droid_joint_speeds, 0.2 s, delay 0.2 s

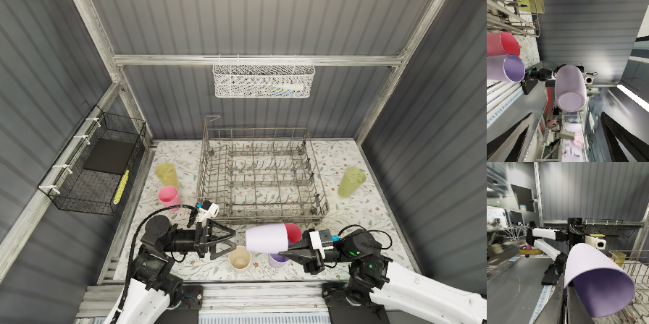R joints 57 31 16 24 -35 4, 59 -36 297, -4 99 14, 100 4 1, 5. L joints -22 25 23 1 69 -90, 93 99 291, -1 -100 0, 0 0 100, 94. Camera -118 68 884, 63 -1 -77, -2 -100 0

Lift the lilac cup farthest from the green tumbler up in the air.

[0.02, 0.01, 0.00, 0.00, 0.02, 0.00, 1.00, 0.00, 0.00, 0.00, 0.00, 0.00, 0.00, 0.00]
